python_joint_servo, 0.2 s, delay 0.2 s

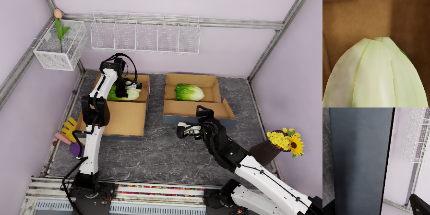R joints 43 53 40 -13 29 -79, 286 -152 242, 90 19 -38, 37 9 92, 91. L joints -6 149 144 -75 9 83, 532 228 55, 14 -18 -97, -99 -1 -14, 66. Camera -118 4 908, 55 1 -83, 5 -100 2
right.servo_j([0.752, 0.919, 0.701, -0.226, 0.498, -1.370])
right.gripper.move(0.091)
left.servo_j([-0.101, 2.608, 2.521, -1.312, 0.165, 1.457])
left.gripper.move(0.066)

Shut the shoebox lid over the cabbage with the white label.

right.servo_j([0.666, 1.073, 1.028, -0.430, 0.474, -1.359])
right.gripper.move(0.092)
left.servo_j([-0.093, 2.628, 2.538, -1.327, 0.187, 1.472])
left.gripper.move(0.059)
